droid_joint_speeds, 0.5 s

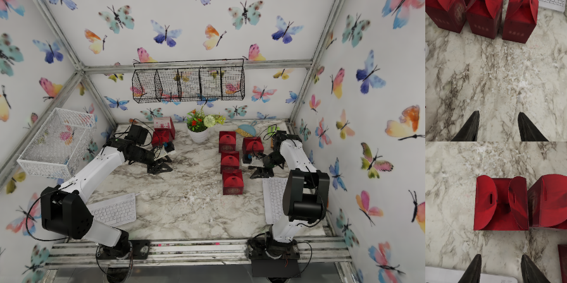R joints -6 95 73 -73 -35 -101, 279 -239 144, 0 58 -81, 100 4 3, 45. L joints -15 87 73 -55 36 54, 291 126 196, 13 -64 -76, -97 -22 1, 46. Camera -147 -82 893, 63 2 -78, 0 -100 -3

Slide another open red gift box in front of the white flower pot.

[0.03, 0.12, -0.37, 0.51, -0.01, 0.06, 0.52, 0.00, 0.00, 0.00, 0.00, 0.00, 0.00, 0.50]
